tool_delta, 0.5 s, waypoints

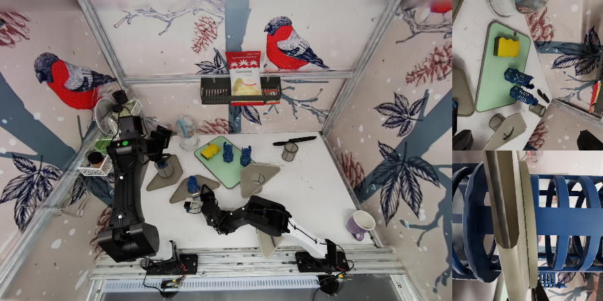R -123 827 457, -28 8 96, -1 -100 8, 5. L -235 547 500, 36 64 68, 31 -77 56, 88. Camera 880, -2 76 65, 100 2 0

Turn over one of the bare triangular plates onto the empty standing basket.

R497493500501500498495 L500500500500500500501
